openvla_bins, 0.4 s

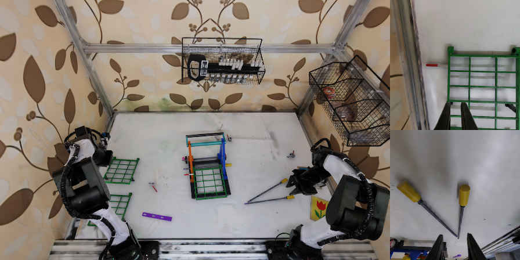R 407 254 860, -32 62 72, 14 78 -61, 28. L -404 147 930, 0 39 92, 100 6 -2, 12. Camera 898, 0 -63 -77

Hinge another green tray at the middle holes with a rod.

127 127 128 127 127 129 78 121 133 127 127 126 123 33
